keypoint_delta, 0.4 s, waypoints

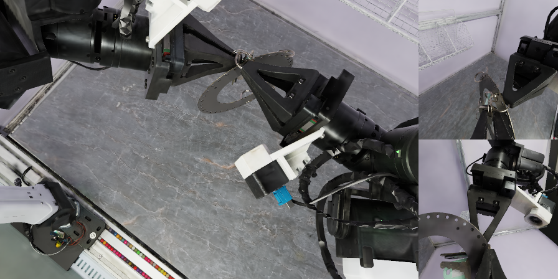R 51 320 169, -82 -11 56, 17 -98 5, 2. L 18 328 192, 94 35 2, 8 -14 -99, 6. Camera 769, 0 96 27, 100 0 0

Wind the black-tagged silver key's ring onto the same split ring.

R500500500501496500499504500 L500500500500502507501500494
